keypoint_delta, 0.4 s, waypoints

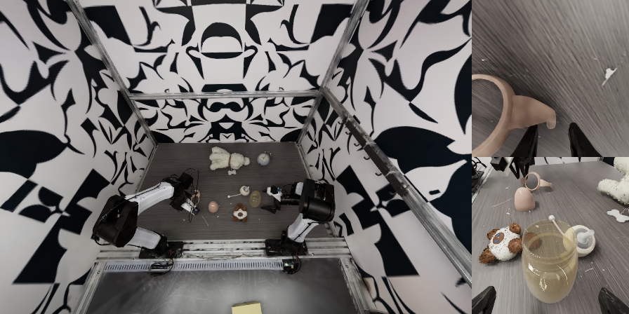R 157 817 367, -92 36 18, 19 0 98, 95. L -301 854 344, -11 99 4, -52 -2 -86, 28. Camera 893, 0 77 64, 100 0 0

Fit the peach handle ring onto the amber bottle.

R489520505493477502494478502 L497521500510501508504498500
